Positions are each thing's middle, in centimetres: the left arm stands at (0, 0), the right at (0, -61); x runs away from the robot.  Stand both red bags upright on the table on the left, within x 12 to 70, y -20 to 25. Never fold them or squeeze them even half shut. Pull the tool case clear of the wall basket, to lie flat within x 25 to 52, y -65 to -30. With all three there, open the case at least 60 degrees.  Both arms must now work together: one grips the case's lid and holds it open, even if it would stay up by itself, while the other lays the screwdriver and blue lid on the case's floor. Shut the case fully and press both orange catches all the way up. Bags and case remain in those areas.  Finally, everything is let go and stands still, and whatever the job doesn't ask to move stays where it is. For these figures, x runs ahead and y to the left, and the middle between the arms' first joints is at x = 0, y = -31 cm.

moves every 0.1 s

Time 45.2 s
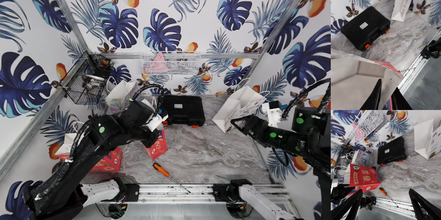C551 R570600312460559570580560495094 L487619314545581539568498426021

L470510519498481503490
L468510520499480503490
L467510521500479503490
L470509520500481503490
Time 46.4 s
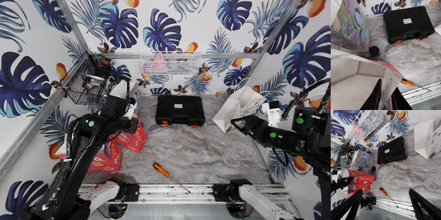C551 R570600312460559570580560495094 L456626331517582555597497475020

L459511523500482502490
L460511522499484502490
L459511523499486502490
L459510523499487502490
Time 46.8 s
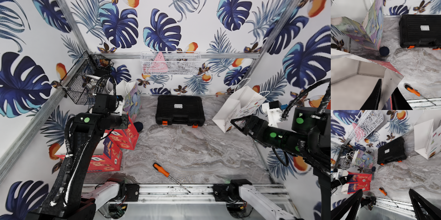C551 R570600312460559570580560495094 L445627336507581558600497492020

L459511522499488502490
L462511521499490502490
L464511519498491502490
L473510515498493502490
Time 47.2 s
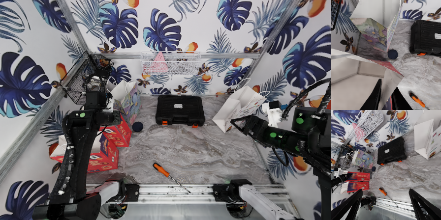C551 R570600312460559570580560495094 L431630342498581558600497508020

L478512513498495502490
L481512511499496502490
L481514510498496502490
L482515510497496502490
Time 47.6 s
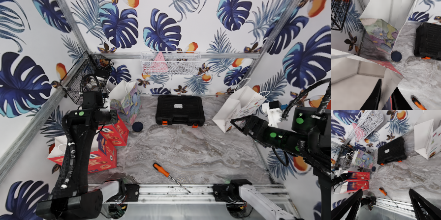C551 R570600312460559570580560495094 L426631344494581558599497513020

L486514509497497502490
L489514507498498502490
L492515504
L493515503
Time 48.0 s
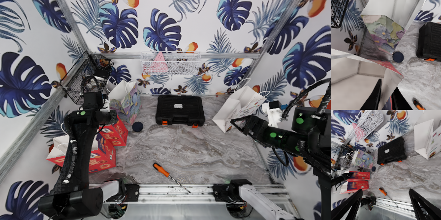C551 R570600312460559570580560495094 L424635345494582557599497515020

L494513503
L494509502
L494505502
L495502501
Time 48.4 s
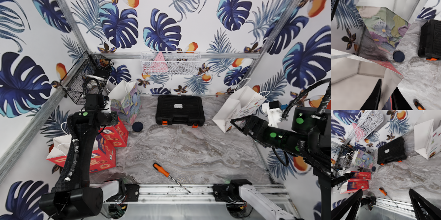C551 R570600312460559570580560495094 L424638346494582556599497515020

L495500501
L495501500
L495501500
L495501500
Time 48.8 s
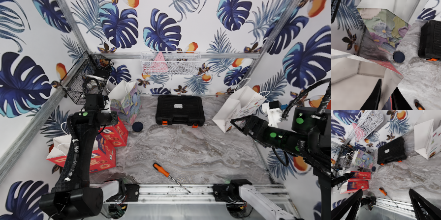C551 R570600312460559570580560495094 L424638346493582557599498515020

L496501500
L497501500
L498501500
hold
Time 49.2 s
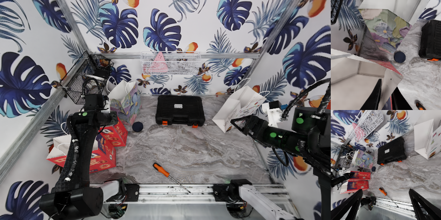C551 R570600312460559570580560495094 L423638346493582557599499515020

hold
L500504500
L500507500
L500507500
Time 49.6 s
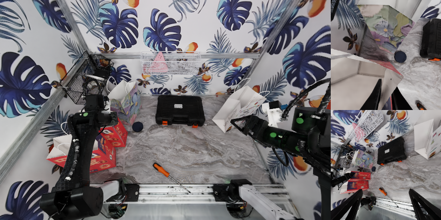C551 R570600312460559570580560495094 L423639346492582556599499515020

L501506501
L501506501
L501507501
L502510501
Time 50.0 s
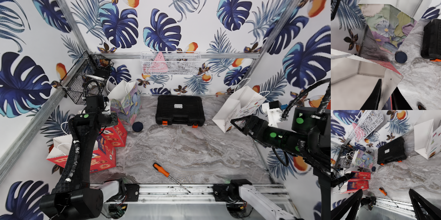C551 R570600312460559570580560495094 L422640346491581557599500516020

L500500500500500500490
hold
hold
hold
R493511508500493497495 L500500501500500500530
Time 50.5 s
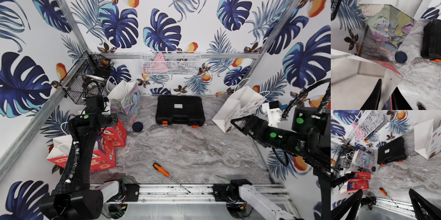C551 R570600312460559570580560495093 L422640345491581558599500516023

R486522516501487493495 L500500501500500500530
R487521516501487493500 L500500501500500500524
R483521519503484492495 L501491497
R482520523506482491495 L502481493
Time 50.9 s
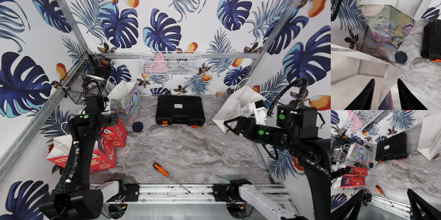C551 R567607316457563564583555502087 L422640345491581558599500516048

R483517518505484492500 L502480493
R482519521505482492495 L502477489
R481520522506480491495 L503479485497500499500
R484518517505483493500 L503484486497500499500
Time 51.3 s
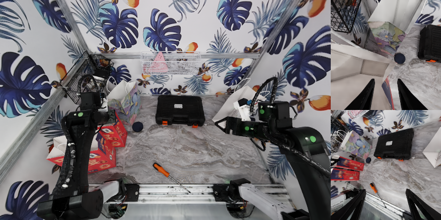C551 R562616323452568556587547517081 L423630344490579560599500516048

R481520518505481493495 L503482485497500499500
R479521520506479492500 L503483483496500499500
R481518517505482493500 L503484486496500499500
R481522518504481492495 L503492489497500499500
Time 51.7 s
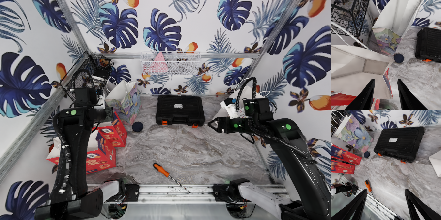C551 R557624329449571549586539533075 L423623342490579561599500516048

R480523519505480492500 L502502491495500499500
R483519515504482494500 L502506492495500499500
R481524516503481493500 L502504494497500499500
R480525517504479492500 L502501495
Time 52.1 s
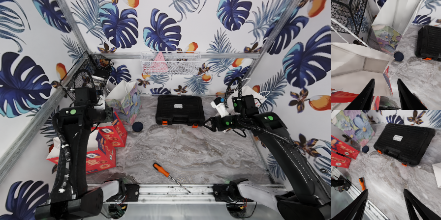C551 R553630334448574543583533545072 L423624341490580559599500516048

R482520514503482494500 L502501495
R481524516503481493491 L501500496
R480524517503480492491 L501499497
R482518514503482494495 L501499498
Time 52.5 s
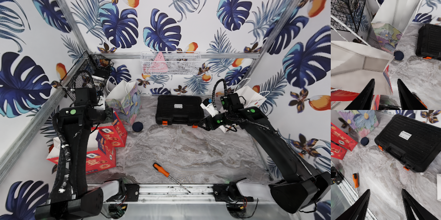C551 R547640341448579532576525561063 L423625340491582557599500516048

R481520516503481493495 L501498499
R481519519505480493495 L501498499
R482513516505483494500 L501498499
R482519517504481493495 L501498499
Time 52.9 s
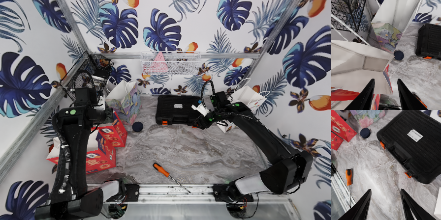C551 R541648346449583524566519573058 L423624340491581557599500516048

R483521518504480492500
R485516515504483493500
R485522515503482492495
R484524516503480490495
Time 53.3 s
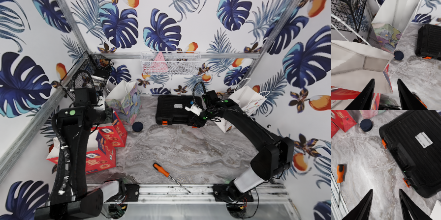C551 R536654352451585518554513583051 L423624340491581558599500516048

R486519514502484492500
R486525513501482491495
R486527512500481490500
R488521511500483491500
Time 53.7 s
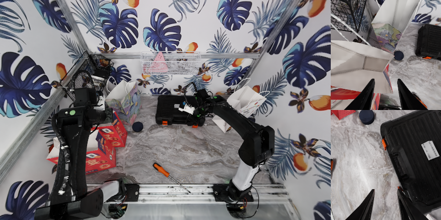C551 R531661359455588514540506591046 L423624340491581558599500516048

R488525509499483490500
R491524505499483490500
R490523506499484490500
R495519501498488492500
